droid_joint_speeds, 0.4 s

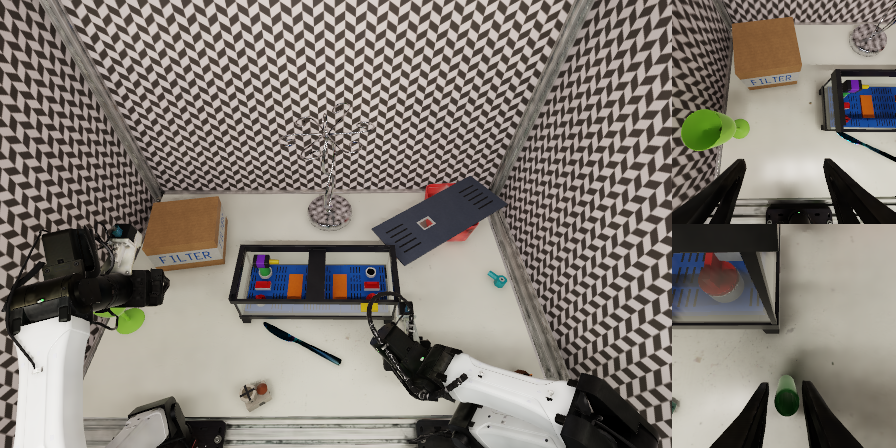R joints 52 60 20 -23 28 45, 195 -187 45, 60 1 -80, 0 -100 -1, 35. L joints 17 57 70 -69 10 14, 236 348 266, 58 0 -82, 0 -100 0, 77. Camera -119 -37 889, 63 0 -78, 0 -100 -1

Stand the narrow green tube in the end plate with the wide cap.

[0.02, 0.00, -0.01, 0.00, 0.02, 0.01, 0.86, 0.00, 0.00, 0.00, 0.00, 0.00, 0.00, 0.21]
